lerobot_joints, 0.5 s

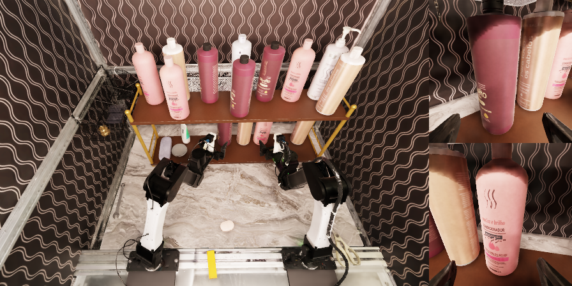R joints 9 116 44 72 -5 0, 501 -218 140, 97 23 -2, 23 -97 -1, 92. L joints -27 125 59 68 3 -1, 505 43 143, 87 -49 1, -49 -87 0, 91. Camera -122 51 907, 63 1 -78, -1 -100 -2
{"right_j1.pos": 8.9, "right_j2.pos": 116.0, "right_j3.pos": 43.6, "right_j4.pos": 72.2, "right_j5.pos": -5.3, "right_j6.pos": 0.0, "right_grip.pos": 100, "left_j1.pos": -26.7, "left_j2.pos": 125.3, "left_j3.pos": 58.8, "left_j4.pos": 67.5, "left_j5.pos": 3.3, "left_j6.pos": -0.8, "left_grip.pos": 99}

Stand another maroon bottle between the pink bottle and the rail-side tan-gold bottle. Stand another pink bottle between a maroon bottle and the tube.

{"right_j1.pos": 7.5, "right_j2.pos": 105.1, "right_j3.pos": 27.6, "right_j4.pos": 79.4, "right_j5.pos": -7.0, "right_j6.pos": -0.2, "right_grip.pos": 100, "left_j1.pos": -27.6, "left_j2.pos": 116.3, "left_j3.pos": 42.2, "left_j4.pos": 77.4, "left_j5.pos": -3.1, "left_j6.pos": -0.8, "left_grip.pos": 100}
